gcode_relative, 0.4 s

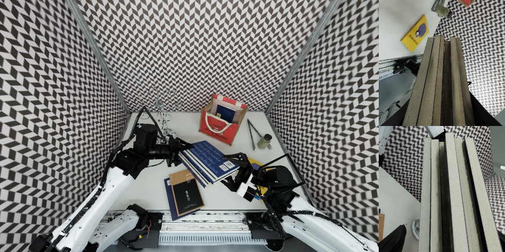R 148 -58 302, 20 96 18, 46 -26 85, 93. L 215 68 309, 19 -91 -37, 45 -25 86, 50. Camera -42 64 796, 63 1 -78, 0 -100 -1

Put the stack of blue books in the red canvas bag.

T1 G91 G1 X0.0 Y0.0 Z0.0 A0.0 B0.0 C0.0 S93.4
T2 G91 G1 X0.0 Y0.0 Z0.0 A0.0 B0.0 C0.0 S9.7
